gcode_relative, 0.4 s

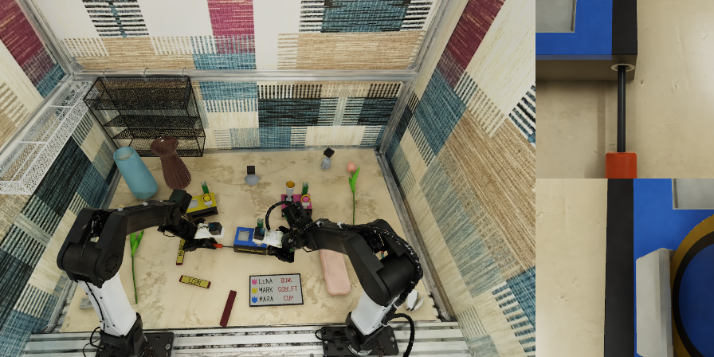R 262 -70 30, 9 60 -79, 99 -15 0, 12. L 292 122 28, -9 -63 -77, -99 14 0, 13. Camera -116 -60 887, 62 -1 -78, -3 -100 -1

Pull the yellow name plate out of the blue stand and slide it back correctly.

T1 G91 G1 X0.1 Y0.0 Z-2.1 A0.1 B0.3 C0.1 S13.0
T2 G91 G1 X-0.6 Y-9.3 Z-0.5 A0.0 B0.0 C0.0 S0.0
